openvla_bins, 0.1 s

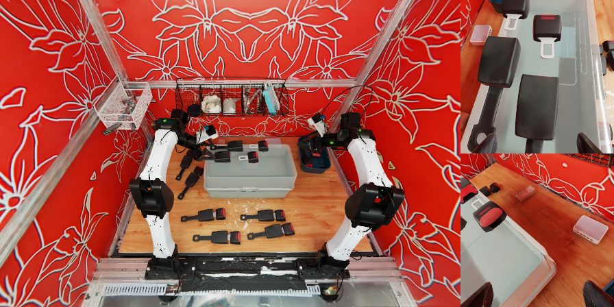R 331 -57 833, -66 -3 75, 69 -43 58, 76. L -80 -12 805, 76 33 57, 12 78 -61, 69. Camera 887, 0 -65 -76

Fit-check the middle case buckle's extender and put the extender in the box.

113 129 123 132 119 114 199 128 128 128 128 128 128 183
